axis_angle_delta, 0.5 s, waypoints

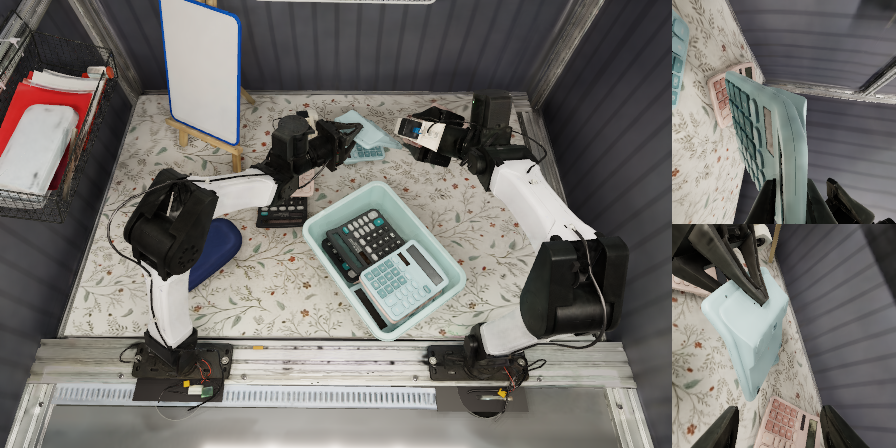R 429 -172 221, 64 61 -47, 72 -26 64, 53. L 461 -54 182, 62 -77 -16, 16 -7 98, 16. Camera -126 -18 870, 46 1 -89, 1 -100 0

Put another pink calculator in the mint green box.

right position: 5.8 -8.5 -6.2; rotation: 0.60 0.71 -0.37 39.4; gripper: 4.2
left position: -2.4 -0.5 4.2; rotation: 0.68 -0.68 -0.28 13.5; gripper: 0.0
